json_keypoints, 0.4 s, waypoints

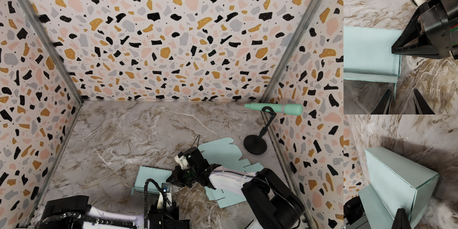R 224 -5 53, 1 77 -63, -3 -63 -77, 0. L 140 -3 68, 75 -10 -66, -8 -100 5, 29. Camera -74 -29 859, 65 2 -76, 2 -100 -1
{"right": {"points": [222.7, -98.3, 128.5, 224.7, 0.9, 60.3, 224.1, -11.7, 44.8]}, "left": {"points": [50.3, 8.3, 146.8, 138.1, -27.8, 69.3, 142.1, 21.3, 66.7]}}

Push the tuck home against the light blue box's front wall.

{"right": {"points": [220.1, -100.9, 123.0, 220.9, -4.0, 51.4, 219.8, -17.2, 36.4]}, "left": {"points": [57.5, 12.0, 136.7, 144.2, -22.1, 57.0, 147.8, 27.7, 55.3]}}
